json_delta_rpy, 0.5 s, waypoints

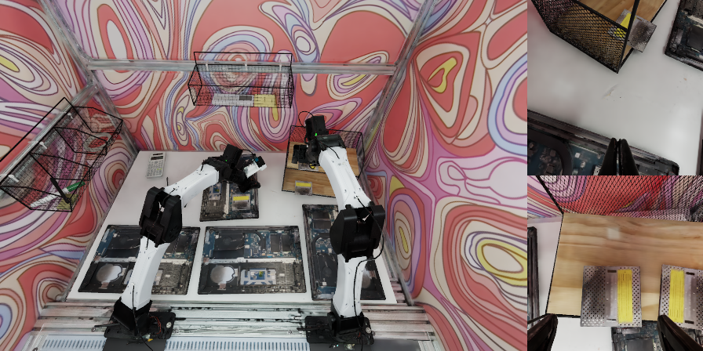R 522 -239 219, 58 -5 -81, -9 -100 -1, 93. L 489 -38 86, 19 -68 -71, -91 -40 14, 0. Camera -85 -71 846, 64 1 -77, 2 -100 1

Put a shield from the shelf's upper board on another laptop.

{"right": {"position": {"x": 5.2, "y": 0.1, "z": -21.4}, "rotation": {"roll": -0.2, "pitch": 1.8, "yaw": 0.7}, "grip": 1.00}, "left": {"position": {"x": 0.0, "y": 0.0, "z": 0.1}}}
